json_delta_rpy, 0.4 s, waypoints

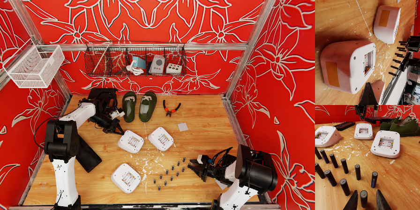R 228 -221 39, 45 87 -23, 89 -45 2, 26. L 380 147 94, -15 -70 -70, -30 -64 70, 0. Camera -110 -45 873, 67 0 -75, 0 -100 0

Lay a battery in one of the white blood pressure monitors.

{"right": {"position": {"x": -5.1, "y": 1.9, "z": -4.0}, "rotation": {"roll": 0.4, "pitch": 0.9, "yaw": -0.2}}}
